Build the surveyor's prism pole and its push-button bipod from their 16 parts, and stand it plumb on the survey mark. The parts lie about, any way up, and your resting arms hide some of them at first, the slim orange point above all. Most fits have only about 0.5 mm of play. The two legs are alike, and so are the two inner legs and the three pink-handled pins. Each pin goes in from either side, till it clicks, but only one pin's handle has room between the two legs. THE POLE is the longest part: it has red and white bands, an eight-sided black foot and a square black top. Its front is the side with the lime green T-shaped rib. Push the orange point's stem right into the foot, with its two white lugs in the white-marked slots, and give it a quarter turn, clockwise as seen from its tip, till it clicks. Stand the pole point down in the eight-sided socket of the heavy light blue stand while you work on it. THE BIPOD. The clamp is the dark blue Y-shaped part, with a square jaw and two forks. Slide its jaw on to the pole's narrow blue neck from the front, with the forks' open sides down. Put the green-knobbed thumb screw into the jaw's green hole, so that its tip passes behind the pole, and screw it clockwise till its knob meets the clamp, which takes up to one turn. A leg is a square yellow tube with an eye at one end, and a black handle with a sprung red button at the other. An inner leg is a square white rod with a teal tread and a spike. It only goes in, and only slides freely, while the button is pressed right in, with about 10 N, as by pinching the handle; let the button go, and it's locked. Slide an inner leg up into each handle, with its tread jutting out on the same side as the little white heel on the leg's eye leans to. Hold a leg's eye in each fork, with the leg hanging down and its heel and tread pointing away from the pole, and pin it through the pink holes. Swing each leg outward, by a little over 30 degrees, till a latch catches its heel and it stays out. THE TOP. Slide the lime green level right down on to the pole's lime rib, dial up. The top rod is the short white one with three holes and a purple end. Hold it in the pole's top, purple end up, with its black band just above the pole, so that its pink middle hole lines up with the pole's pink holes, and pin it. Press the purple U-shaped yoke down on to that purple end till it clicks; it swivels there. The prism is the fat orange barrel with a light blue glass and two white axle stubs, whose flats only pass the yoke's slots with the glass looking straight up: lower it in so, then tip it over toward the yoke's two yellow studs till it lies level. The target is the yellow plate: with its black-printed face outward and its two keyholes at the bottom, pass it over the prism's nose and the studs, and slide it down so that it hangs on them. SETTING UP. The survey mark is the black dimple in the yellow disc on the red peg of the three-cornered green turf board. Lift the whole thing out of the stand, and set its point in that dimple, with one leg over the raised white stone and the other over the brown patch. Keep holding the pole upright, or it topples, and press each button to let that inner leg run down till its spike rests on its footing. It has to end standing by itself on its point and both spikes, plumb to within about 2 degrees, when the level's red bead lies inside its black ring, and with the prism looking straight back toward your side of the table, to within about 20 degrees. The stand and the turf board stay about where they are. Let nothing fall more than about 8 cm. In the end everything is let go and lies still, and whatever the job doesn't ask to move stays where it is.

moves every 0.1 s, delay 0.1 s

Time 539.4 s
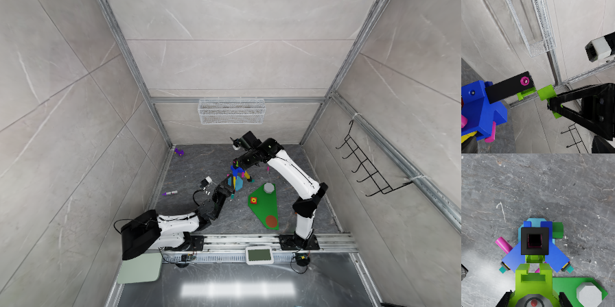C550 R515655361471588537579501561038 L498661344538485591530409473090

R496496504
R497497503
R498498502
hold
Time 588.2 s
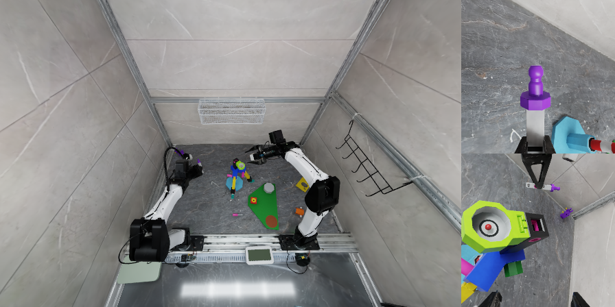C550 R523660375412547508474438574059 L454684373530559575585448507012

R488483522504495501500 L513493506509511504490
R489485520504495501500 L513494506509511503490
R490490515503495501500 L517495506511513504490
R491493511501494500500 L519498506512515505490
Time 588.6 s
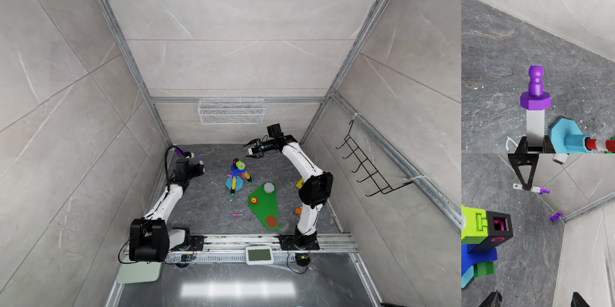C550 R520654383411545508473434570059 L457680375534553578587451496012

R491491511502495500500 L523499507514517507490
R493495508501496500500 L525499508515518507490
R497503499498497499500 L525497509517519508490
R498503497 L525496509518519508490
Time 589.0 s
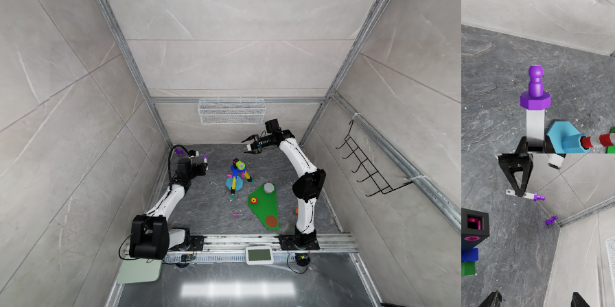C550 R517651387410543506471431566059 L463678377544544578587458475012

R499504497 L525495508519518508490
R499504498 L525495508519518508490
R499503499 L525495507519518508490
R499503499 L524494508520517508490
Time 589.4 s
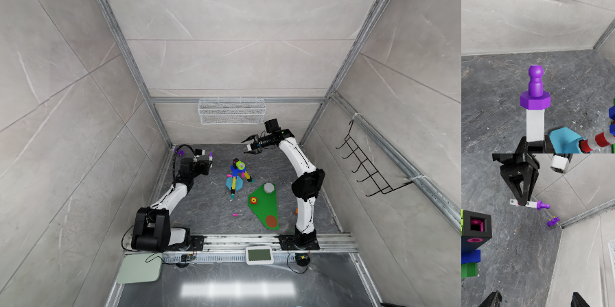C550 R517651387410544504470432567059 L471675380556532576583473450012

R499503499 L525493507521517508490
R499502500 L525491507522517507490
L525490508522516507490
L524488508523516507490
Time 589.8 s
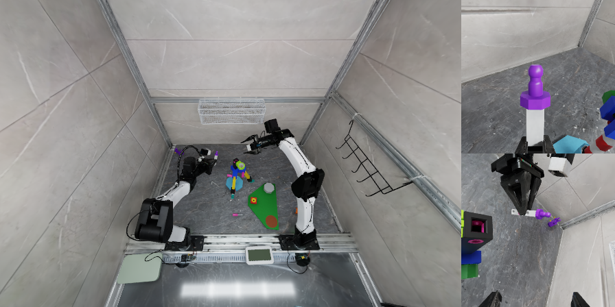C550 R517652386410544504470432567059 L478674382566523571574490434012

L524486509524516507490
L524483510525515507490
L524483509525515507490
L525484508525515506490
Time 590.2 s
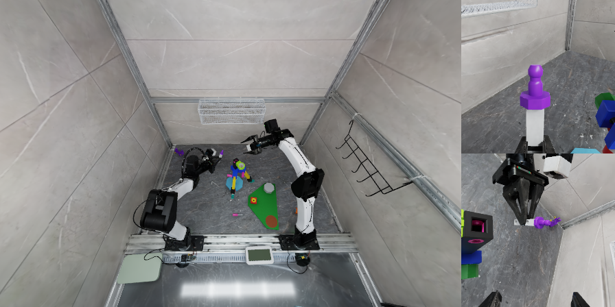C550 R517652386410544504470432567059 L486671385575513564563511423012

L524486508525514506490
L524488508524514506490
L523489507524513506490
L523489507524513506490
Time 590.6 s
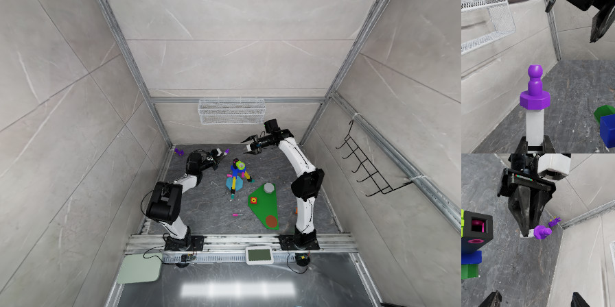C550 R517652386410544504470432567059 L493667387583504555551533421012

L522491506524512505490
L520493506521511505490
L515497505517508504490
L512498504513507503490
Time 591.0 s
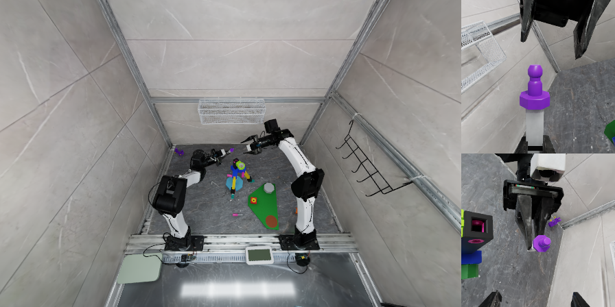C550 R517652386410544504470432567059 L499663389589496545540554425012

L510500504511506502490
L510503505509505502490
L510505506507504502490
L508506505504503502490
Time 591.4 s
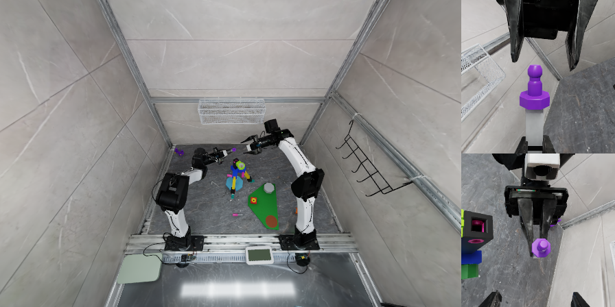C550 R517652386410544504470432567059 L502661389592493539534564431012

L507506505504503502490
L507506506504503502490
L506508506502502501490
L504510505
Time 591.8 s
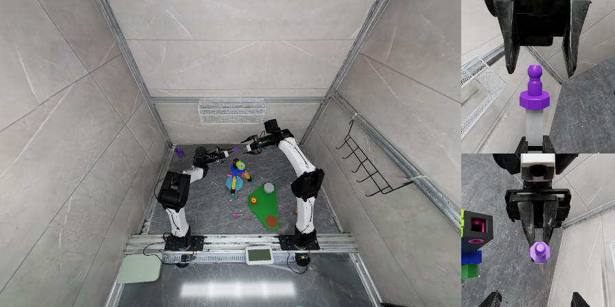C550 R517652386410544504470432567059 L504659390593491535531569435012

L502511505497500501490
L501510505496500501490
L501511505496500501490
L501511506495500500490
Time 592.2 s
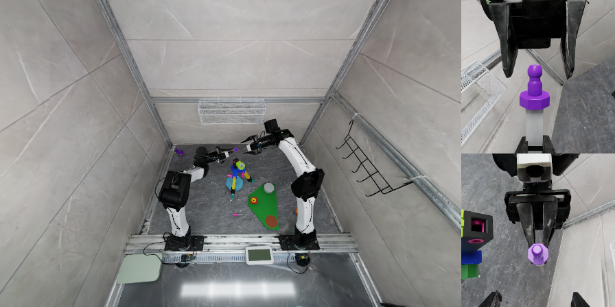C550 R517652386410544504470432567059 L504659390594491534530571437012

L501511505495500500490
L500509504495499500490
L500504502497499500490
hold
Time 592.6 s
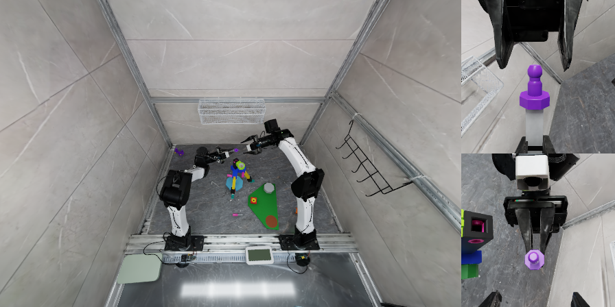C550 R517652386410544504470432567059 L505662391594492534530570435012

hold
hold
hold
hold
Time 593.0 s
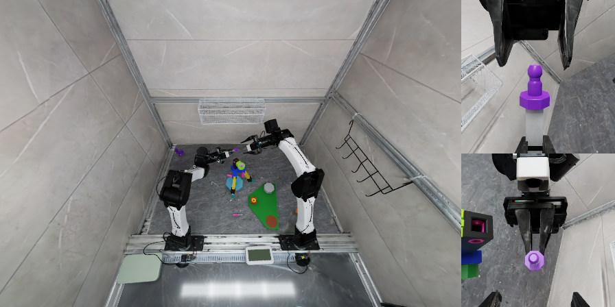C550 R517652386410544504470432567059 L505662391594492535530569434012

hold
hold
hold
hold
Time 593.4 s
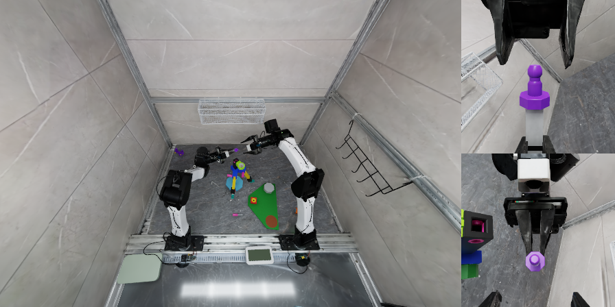C550 R517652386410544503469432567059 L505662391593492535531569434012

R498501500
R495502500
R490505500
R486507501501501500500
R484509502
R485507503
R490500504504502500500
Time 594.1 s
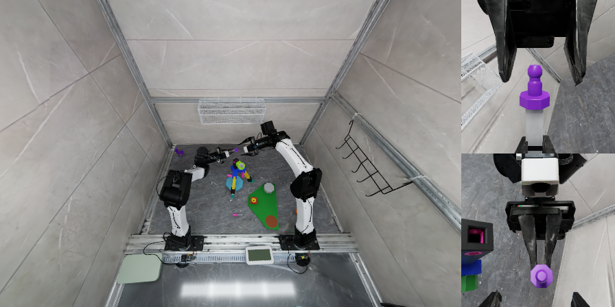C550 R512655385410544502469433568059 L505662391593492535531569434012

R492499504504503500500
R494499504503503500500
R493499503503503500500
R493495502503502501500
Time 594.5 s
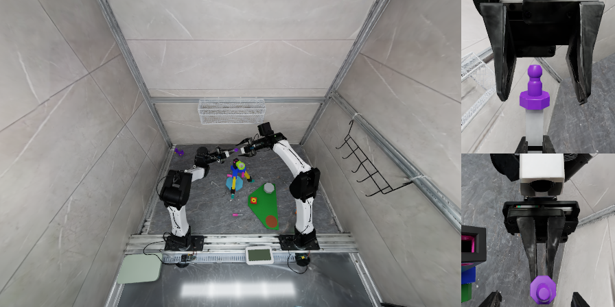C550 R509657386410544503469433567059 L505662391593492535531569434012

R493496502503502501500
R494496501503502500500
R496496501503502500500
R498495501503502500500
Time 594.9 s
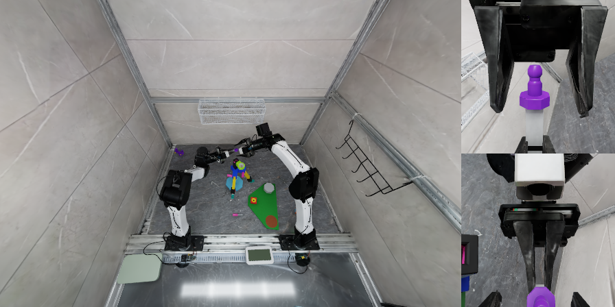C550 R507658386410544503469432567059 L505662391593492535531569434012

R500495502503502500500
R501494502503502500500
R501494502503502500500
R501494501503502500500
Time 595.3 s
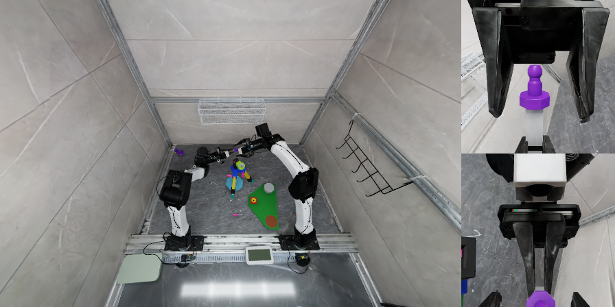C550 R506658386410544503469432567059 L505662391593492535531569434012

R501494500
R501493499
R501490498
R501489498
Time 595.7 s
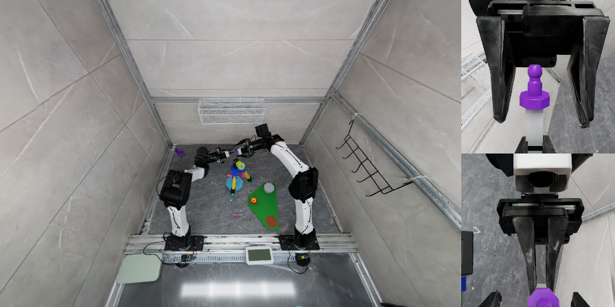C550 R507659387411545505470432567059 L505662391593492535531569434012

R500492498
R500497499
hold
hold
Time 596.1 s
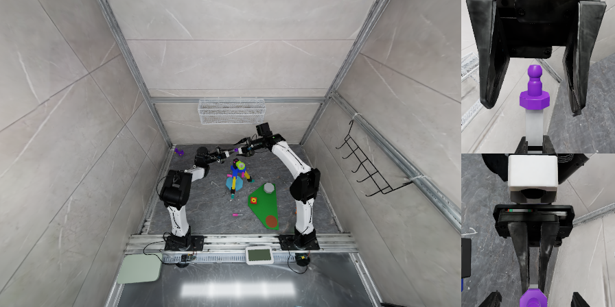C550 R507656386410544506470430565060 L505662391593492535530569434012

R500502501
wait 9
R500501500499500500460
R500502500499500500460
R500502500499500500460
R500502500499500500479
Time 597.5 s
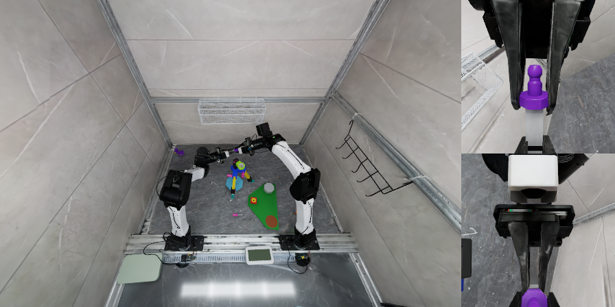C550 R507656386410544506470431566019 L504662391593492535531569434012

R500501501500500500481
R500501501500500500481
R500501501500500500481
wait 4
L500500500500501500540
L500500500500501500540
L500500500500501500531
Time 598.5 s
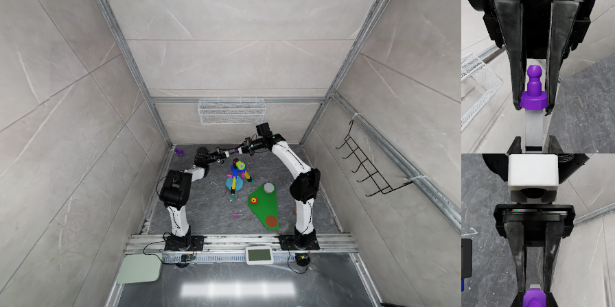C550 R507656386410544506470431566019 L505662391593492535530569434049

hold
hold
hold
hold
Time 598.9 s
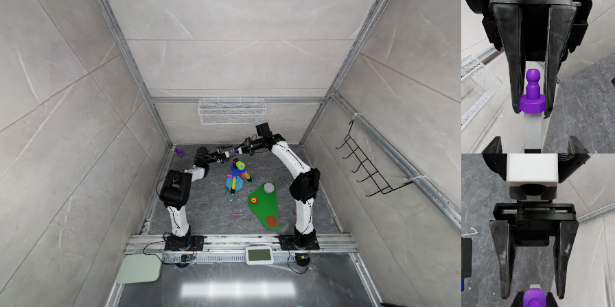C550 R507656386410544506470431566019 L505662391594492534530569434052

hold
R499497499498502500490 L498499501
R499495498497504499490 L497500500500499500500
R498489497493508498490 L492500499
R497484496490512496490 L488501497
R497478494487515496490 L482501493
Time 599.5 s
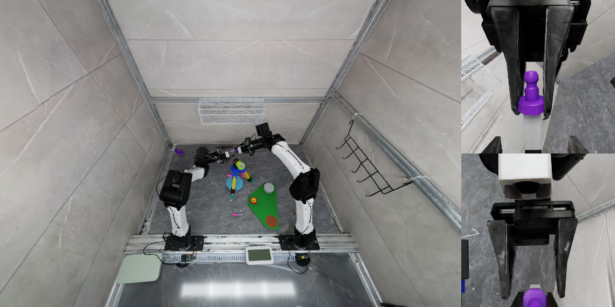C550 R506656387411545507472434570019 L505662390594493534529569434052

R498476493485518496490 L475501491
R499477493483520496490 L470500482497500500500
R501476493483522496490 L469500473494501500500
R502473492485521498490 L474501462490503500482
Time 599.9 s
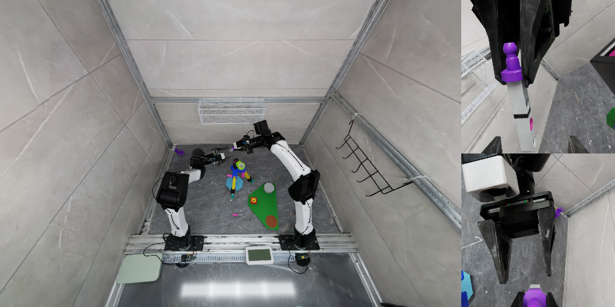C550 R504651386415551514483447583019 L496663386593494535530567432052

R503475492486520498490 L479502458487504500482
R504477493488518499490 L484506461485504500490
R504474493490518500490 L490516461481504501500
R503477493490518500490 L494524461478503502500
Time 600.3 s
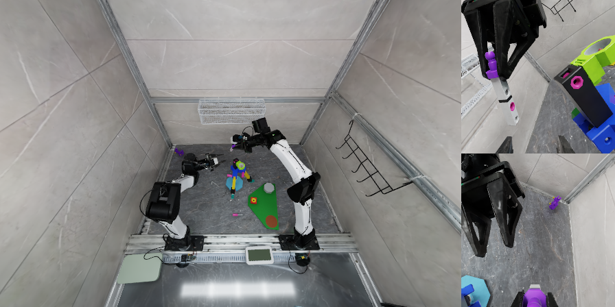C550 R503647385418554520495458591019 L491661375594495533528564428035

R503478493491517500490 L497528463478502502500
R503475493492517501490 L500531464478501504500
R503476494493517502490 L503535464478500505500
R503480495492517502490 L504538465478500506500
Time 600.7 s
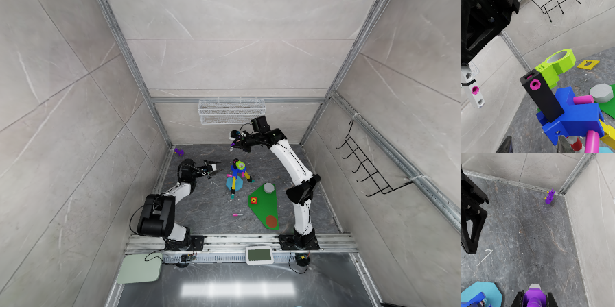C550 R502642383422556527510468594019 L489665361595503532526550418035

R504481495492517502490 L507541464479500508500
R504477495493518503490 L507542464479500509500
R504479495493517503490 L506542465480500510500
R505486494492518502490 L506543463480500512500
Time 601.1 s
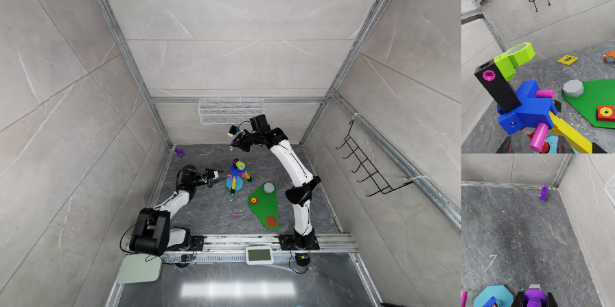C550 R502638382426558533524477594019 L492673350595513529522539411035

R506489493492518501490 L506544462480500513500
R507492493492517500490 L505543463481500514500
R509490491493518500490 L504544462482500515500
R511488490494519501490 L503545461482501517500
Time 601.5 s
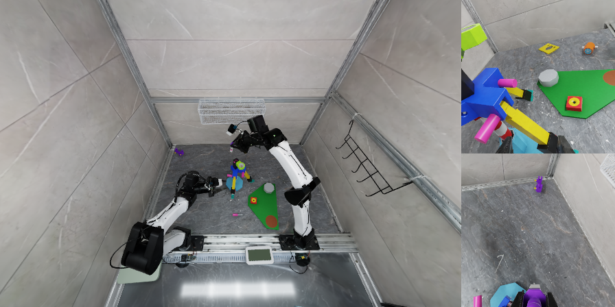C550 R502639380431563537538487592019 L495680339593526525517530406035

R511490490495518500490 L502544463483501516500
R513489488495518500490 L501544463483501517500
R513488488495519501490 L501545461483502519500
R513490489496518501490 L500540464485502518500
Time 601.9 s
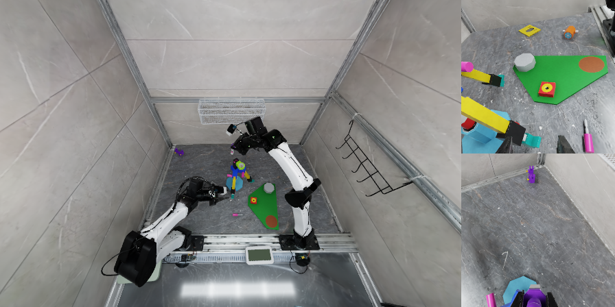C550 R503640377438567542551494586019 L497688328589541518510520403035

R514492488495520501490 L500544466486502519500
R514492488496521500490 L499546469486501520500
R513491490497518501490 L498543474488501518500
R513491491499517501490 L498542483488499516500
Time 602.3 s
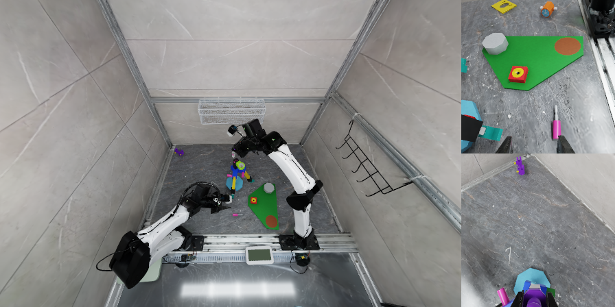C550 R504641374446571546564499577019 L500696318583555510502514401035

R514491493499515501490 L497541490489498514500
R513489493500514501490 L499540493490499513500
R512490493500512501490 L499534494492499511500
R512490492501510500490 L500526496495500508500
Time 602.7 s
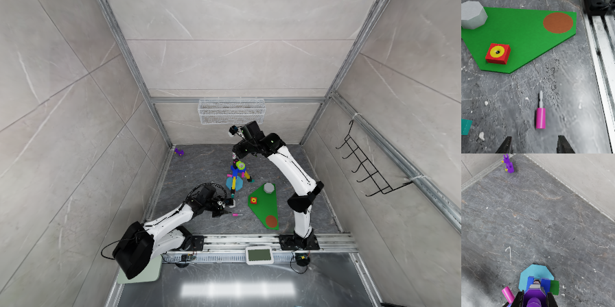C550 R505641373451572550573501569019 L500706316576565504502505400035

R512491491501508500490 L500518497497500505500
R512491492501507500490 L500516498497500504500
R510491494502506500490 L500517497497500504500
R509491495502506500490 L500519497496500505500
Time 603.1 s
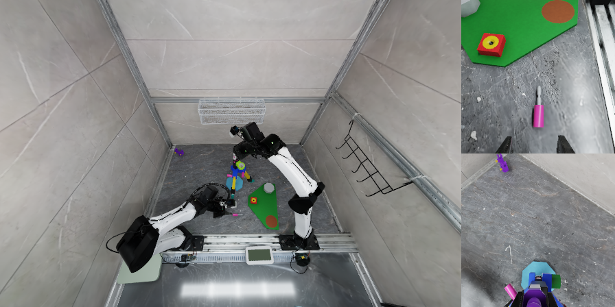C550 R506641372454572551576503565019 L501708316574567504502504400035

R509492494502505500490 L500519497496500505500
R509492494502505500490 L499519497496500505500
R509492494502504500490 L499515497497500504500
R508492495502503500490 L499512497498500503500
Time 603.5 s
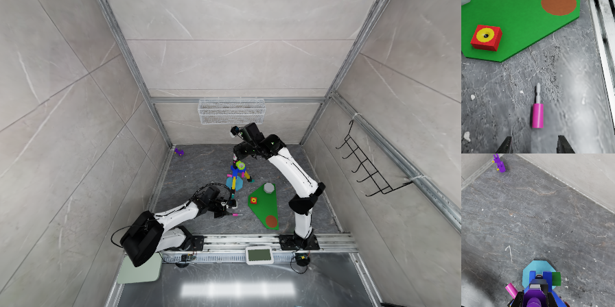C550 R506641371455573552578503562019 L501712316572570503501502400035

R507492496503503500490 L498510496498500502500
R507492496503502499490 L498510496497500502500
R507492496503502499490 L497510495497500503500
R506492498503502500490 L497510495497500503500
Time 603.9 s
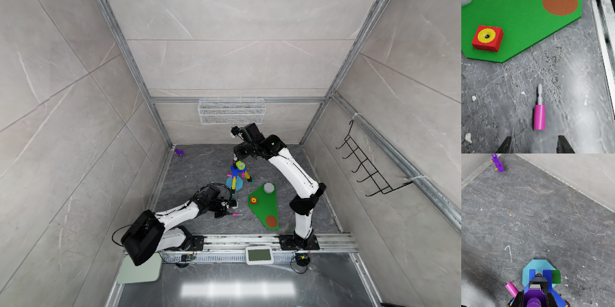C550 R507641370456573553579502562019 L502712317572569503502503400035

R504493499 L497509495497500503500
R502493500 L497507496
R499494502 L498504498
R498497502 L499502499
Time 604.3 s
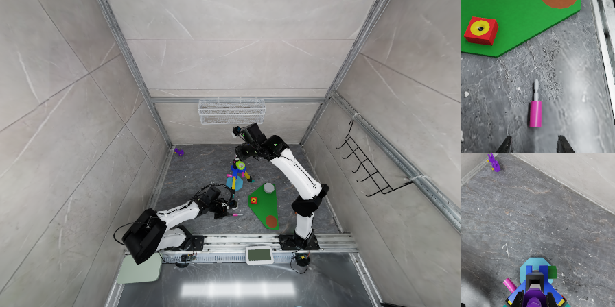C550 R509640369458573554580501560019 L501714316571571502502501400035

R497497502
R497497502
R498498502
R498499502
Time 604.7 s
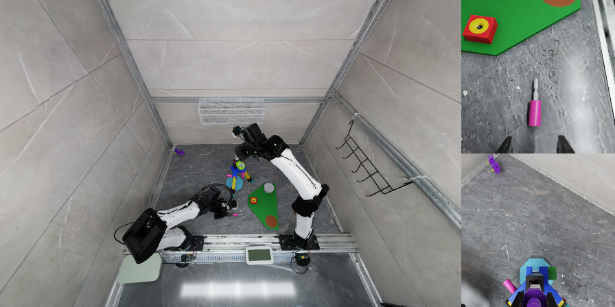C550 R508639370457572555580501560019 L501714316570571502502501400035

R498499501
hold
hold
hold
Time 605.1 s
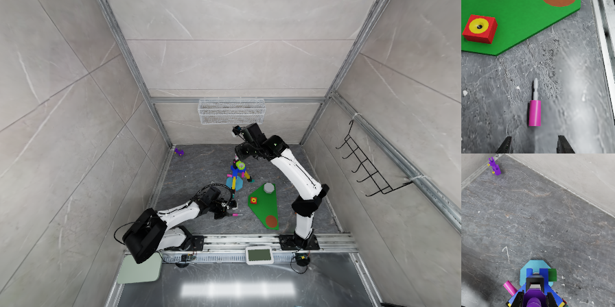C550 R508639370457571555580501560019 L501714316570571501502500400035

L504506500
L508513501
L512519502501501499500
L513518504502500498500
L514513507504500496500
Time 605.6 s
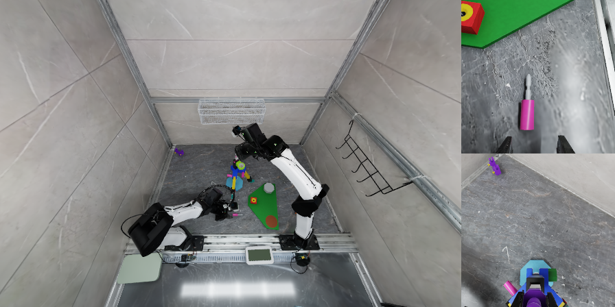C550 R508639370457571555580501560019 L502720314568574498500497400035

L513505509505500495500
L512502509505500495500
L511501508504499496500
L510503506504499497500
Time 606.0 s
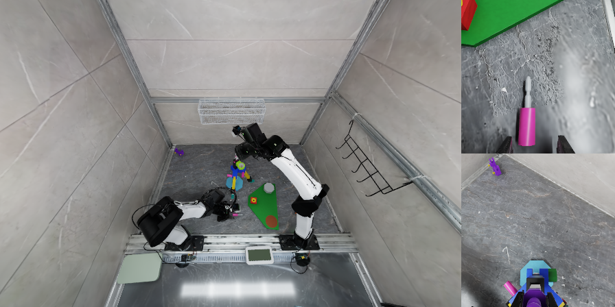C550 R508639370457571556580501560019 L505724315569573498500498400035

L509504505503499497500
L508504505503499497500
L508504505503499497500
L507502505503500497500
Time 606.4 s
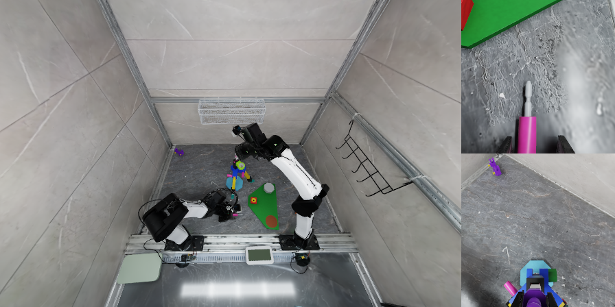C550 R508639370457571556580501560019 L506727315569573498500498400035

L506499505503500497500
L505497505503500497500
L504497504502500498500
L503497503502500498500
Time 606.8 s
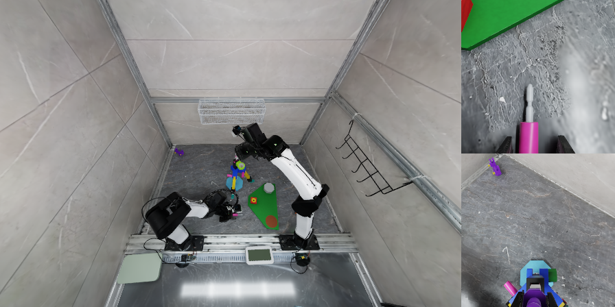C550 R508639370457571556580501560019 L507728315569572499500498400035

L503497503
L503497503
L502498502
hold
